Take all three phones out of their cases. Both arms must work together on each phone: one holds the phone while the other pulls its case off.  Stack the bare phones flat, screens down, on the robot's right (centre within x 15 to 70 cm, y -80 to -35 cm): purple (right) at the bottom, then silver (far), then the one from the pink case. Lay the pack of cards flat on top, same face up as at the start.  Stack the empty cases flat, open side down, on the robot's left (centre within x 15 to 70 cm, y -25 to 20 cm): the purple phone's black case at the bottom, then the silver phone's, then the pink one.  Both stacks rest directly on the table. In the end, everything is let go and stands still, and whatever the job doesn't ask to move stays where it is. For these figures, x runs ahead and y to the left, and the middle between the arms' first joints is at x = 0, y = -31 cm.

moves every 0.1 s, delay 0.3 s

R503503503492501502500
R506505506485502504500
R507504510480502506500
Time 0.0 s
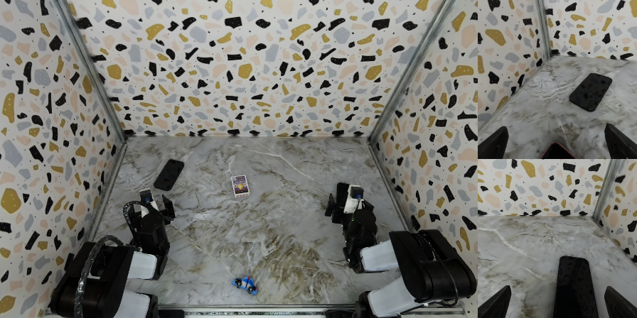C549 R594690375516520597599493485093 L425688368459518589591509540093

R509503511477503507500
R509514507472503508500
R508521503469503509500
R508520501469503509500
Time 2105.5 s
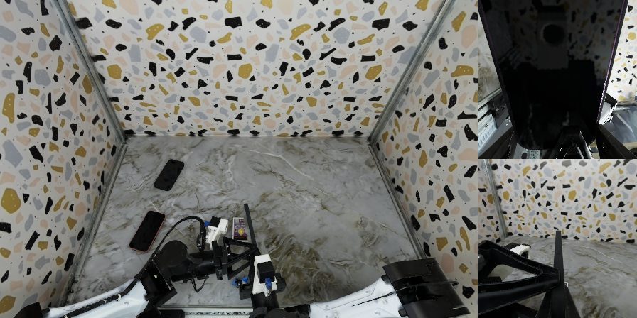C549 R509657313483497598599501517008 L511661313598498519499400499074

R476503472500488501493 L501496500
R477502473500488501493 L500500501
R477502473500488500493
R478502473500488500493
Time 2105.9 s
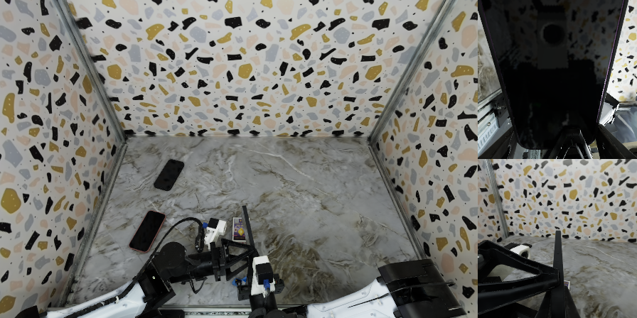C549 R508658313482497598598502518008 L510663312598499519499400499074

R478502473500488500493 L502499500
R479501473500488501493 L502499500
R479501473500488501493 L500499498
R479501473500488501493 L498499496500500500490
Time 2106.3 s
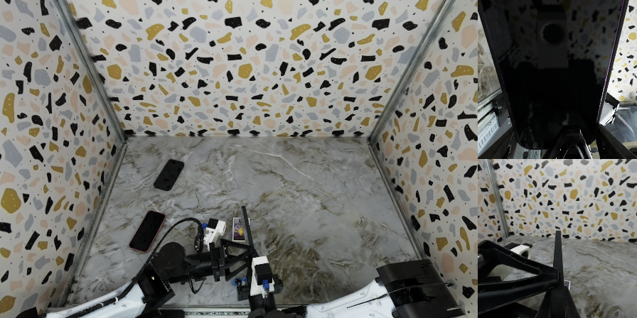C549 R508658313482497598598501518008 L509663312598499519499400500074

R479501474500489501493 L497499494500499500490
R481501476500489501493 L496499495500497500490
R482502478500490501493 L496500496500496500490
R484502480500491501493 L496500496500496500490
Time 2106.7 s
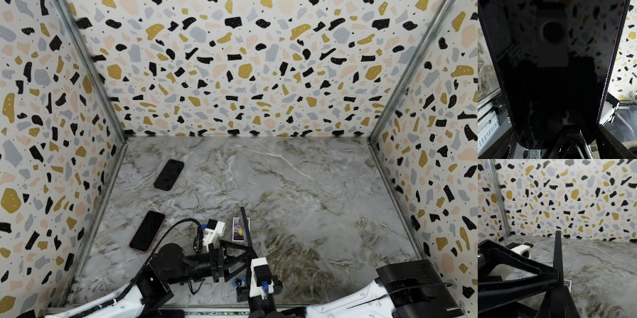C549 R507658312481497598598501519008 L508663311598499518499400499074

R485502482500491501493 L495501496500496501490
R487502484500492501493 L495501496501496501490
R488502486500493501493 L495501496501496501490
R490502489500494501493 L494501497501496500490
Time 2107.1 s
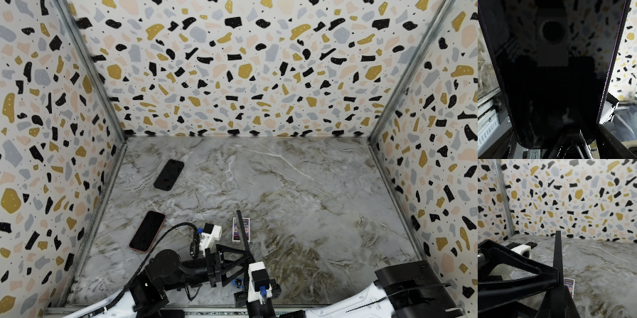C549 R506658310478497598598501522008 L507663309598498521499400499074

R492501492500495500493 L496500499501497500490
R494500494500495500493 L496500499501497500490
R495500496500496500493 L496500498501497500490
R496500497500496500493 L496500499501497500490
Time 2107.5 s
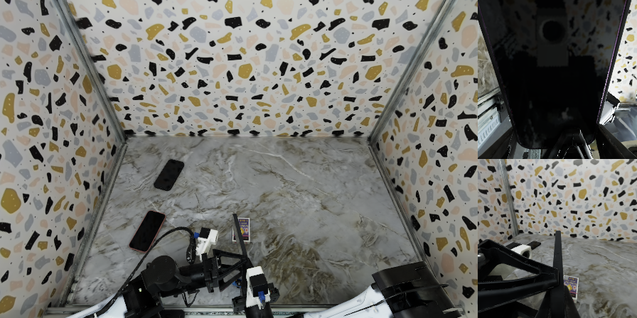C549 R504659307476497597597502524008 L505663306597499523499400499074

R497500500 L495500499501496500490
R498500501 L495500499501496500490
L496500500501496500490
R501500502 L497500502501497500490
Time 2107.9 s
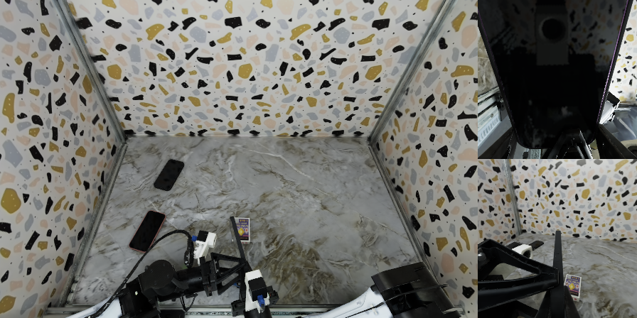C549 R503659306473497596596502527008 L504663305597499524499400499074

R503499503 L499499502
R503499503 L499498502
R503498503 L500498502
R503498503 L500498502
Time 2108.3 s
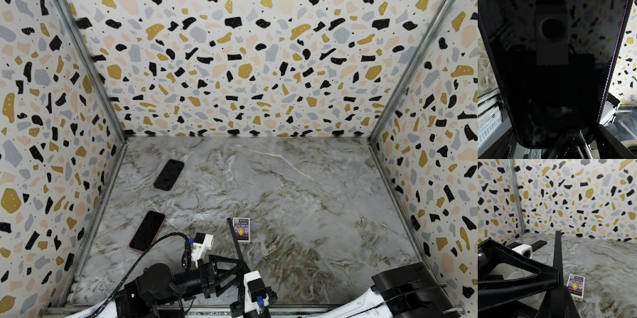C549 R502659305471497596596503529008 L503664304596500527500400500074

R503498503 L500498501
R503499503 L500498501
R503499502
R503500502
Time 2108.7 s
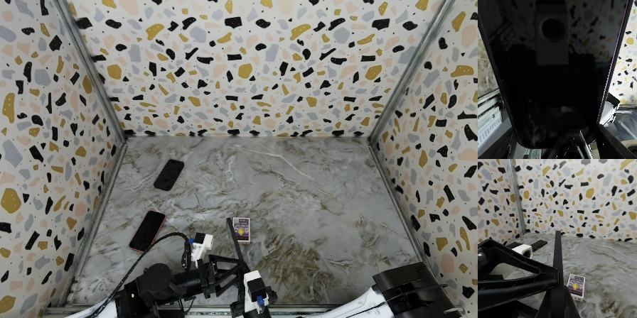C549 R502659305470497595595502530008 L503664304596500527500400500074

R503500502
R503500502
R503500502
R502500501
R502500501
R502500501
R502500501
R502501500
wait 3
L500500500501500500515
L500500500501500500515
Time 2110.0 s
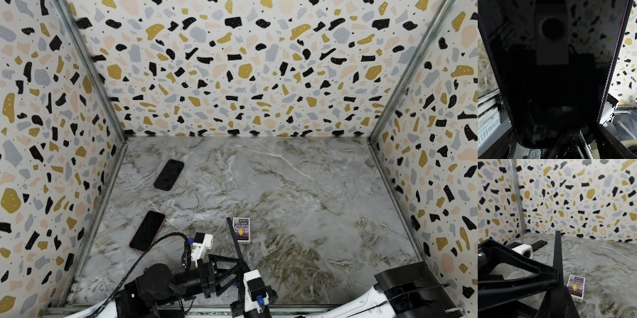C549 R502658305470497595595502530008 L503663304596499527499400499074

L500500500500500500510
R500503500501501496493 L501502497
R500505500502501494493 L501503497
R499505500502500494493 L501503497
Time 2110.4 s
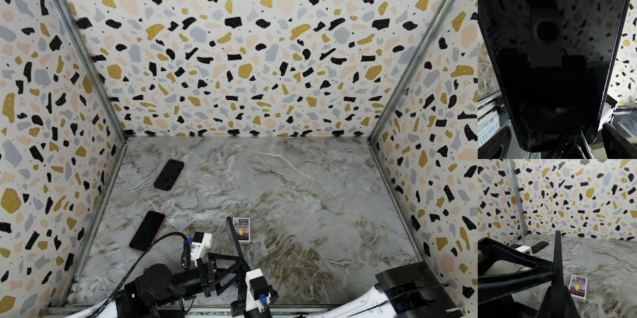C549 R502658305470497595595507530008 L503663305596498529499400498087

R499504500502500494493 L501503496
R499504500501500495493 L501502497
R499504500501500496493 L500502498
R499504500 L500502498
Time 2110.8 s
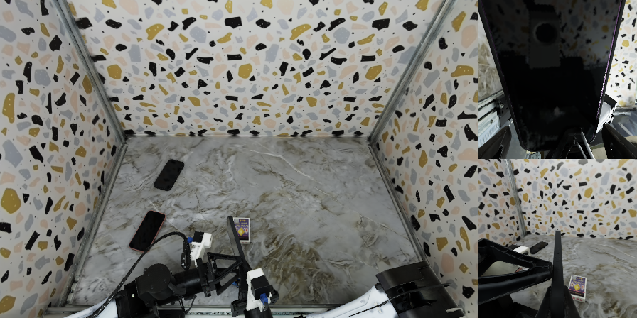C549 R502657305471497596595506529008 L503663305595498530498400498087

R499504500 L500502498
R499504500 L500502499
R499503500
R499502500
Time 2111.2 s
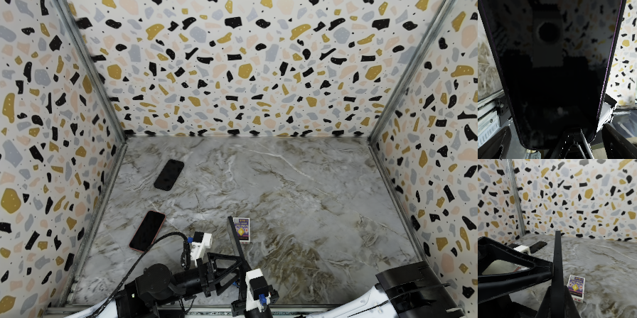C549 R502658305471497596596504529009 L503663305596498529499400498087

R499502500
hold
hold
hold
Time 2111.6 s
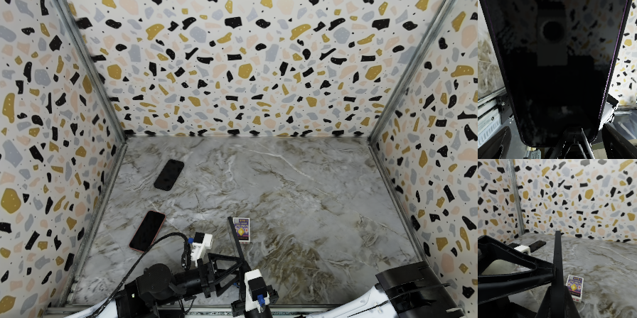C549 R502658305471497596596501529009 L503663305596499528499400499087

hold
hold
L497499499
L494499498
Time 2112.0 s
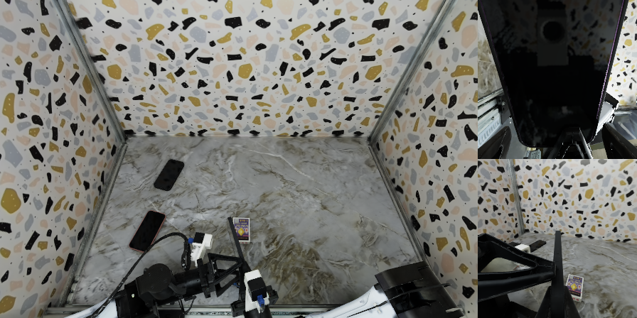C549 R502659305471497596596501529009 L503663305596499528499400499087

L494500498
L494503498
L494505498
L494505498
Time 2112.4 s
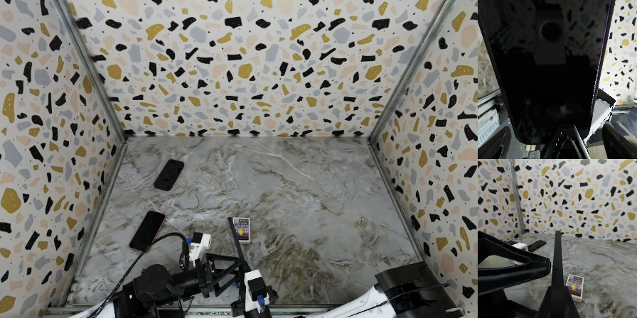C549 R502659305471497596596502529009 L502662305596497529498400498087

L496505498
L499505498
L500504499
L500502499
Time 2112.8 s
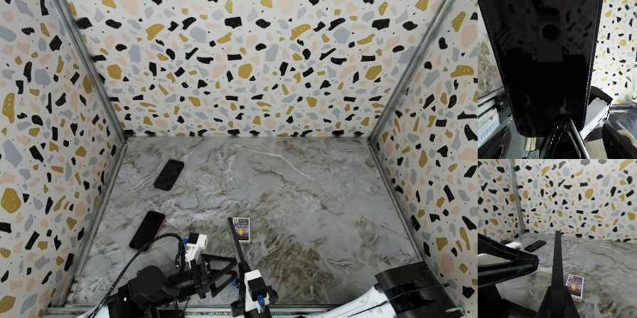C549 R502659305471497596596502529009 L499662304596497529497400498087

hold
hold
hold
hold
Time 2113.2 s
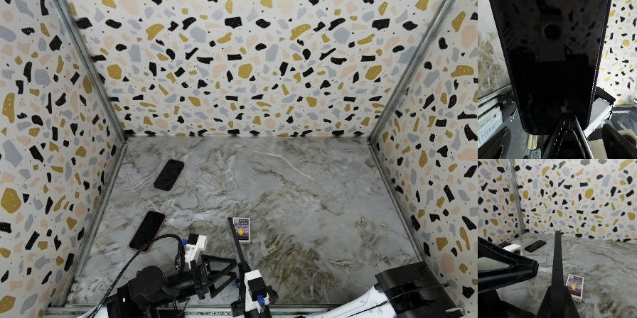C549 R502659305471497596596502529009 L499663304596499529499400499087

hold
hold
L500498500
hold
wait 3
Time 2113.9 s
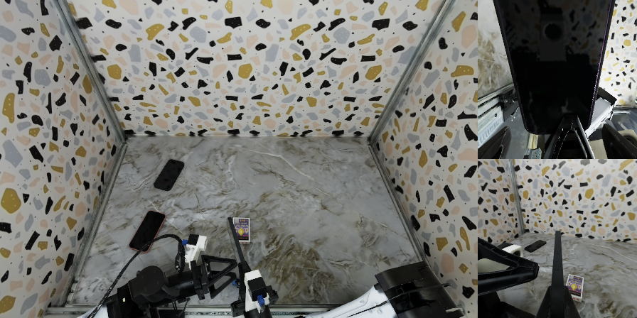C549 R502659305471497596596502529009 L499664304596499529500400499087

R497499510500498500493 L496498515501498499505
R496500520500496500493 L493498530501496499505
R496500521500496500493 L494498528
R497500525500495500493 L497498523501502499500
R498501525500493499493 L499495521503504497500
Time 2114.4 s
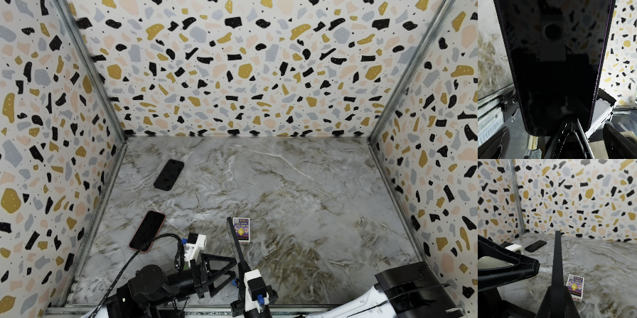C549 R502659306471497596596502530009 L498664307595499532500400499090

R501501520500494499493 L499494518503503497500
R502501522500493499493 L499493520504502497500
R502502524500492500493 L499490522506502496500
R503502529500492500493 L496491533505499496500
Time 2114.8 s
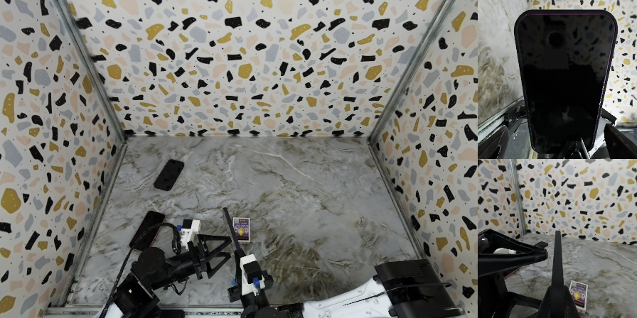C549 R500659314468497595595501532009 L495666320592502539502400502091

R504502530500492500493 L496490536506498496500
R504500527500490501493 L498483533508498495500
R505500524500489501493 L499477534511498494500
R506499523500489501493 L499476534511497495500
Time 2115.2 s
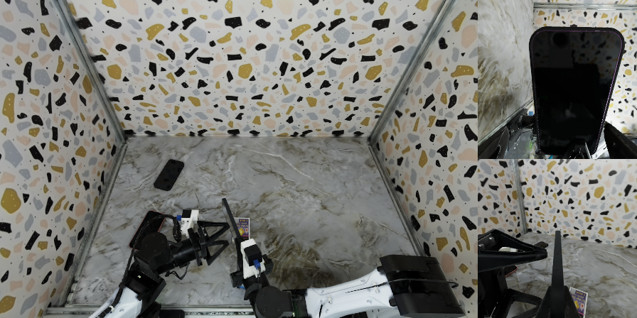C549 R500660323464499593593499536009 L493669330591505542502400506091

R507498522500490502493 L498479535510496496500
R507498520501490502493 L498480533510495496500
R509497519501490503493 L499484533509495496500
R510497517501490503493 L499488532507494497500
